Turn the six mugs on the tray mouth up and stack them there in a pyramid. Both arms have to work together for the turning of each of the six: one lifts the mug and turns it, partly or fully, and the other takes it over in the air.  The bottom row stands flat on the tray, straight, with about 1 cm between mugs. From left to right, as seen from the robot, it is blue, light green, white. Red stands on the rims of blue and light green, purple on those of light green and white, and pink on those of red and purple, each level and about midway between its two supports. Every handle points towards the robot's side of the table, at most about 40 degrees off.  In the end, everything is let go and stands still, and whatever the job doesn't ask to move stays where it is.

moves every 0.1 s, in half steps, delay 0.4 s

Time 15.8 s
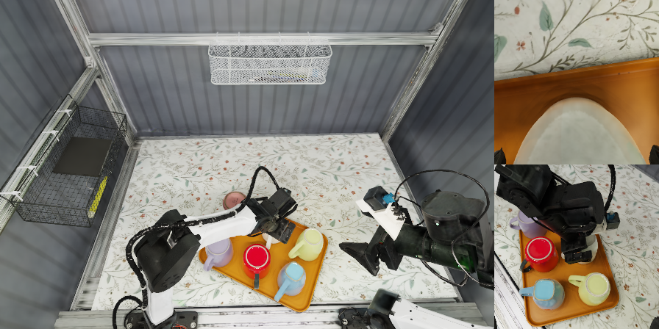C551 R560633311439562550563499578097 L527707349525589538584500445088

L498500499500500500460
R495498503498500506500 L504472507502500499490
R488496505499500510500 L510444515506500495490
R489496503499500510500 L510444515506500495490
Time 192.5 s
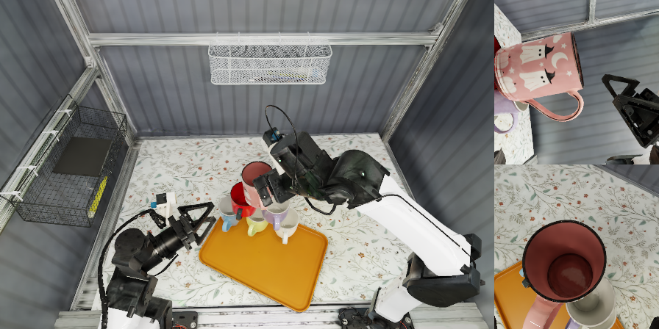C551 R520632344465571561584496554097 L483647328578497562508401485098

R498504501
R498504501
R497504503
R498504501
R498502501
R498504501
R498504501
R498504501
R498502501
R498502501
R498502501
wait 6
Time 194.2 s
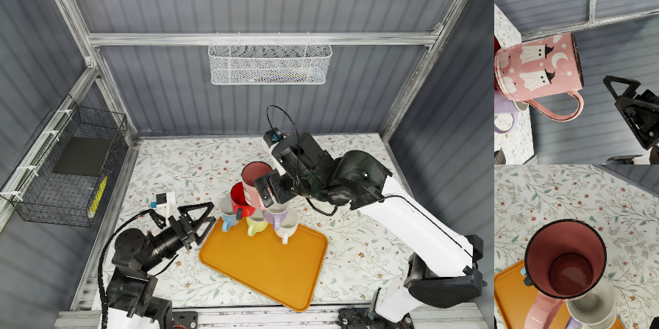C551 R520632344465571561584496554097 L483647328578497562508401485098

done
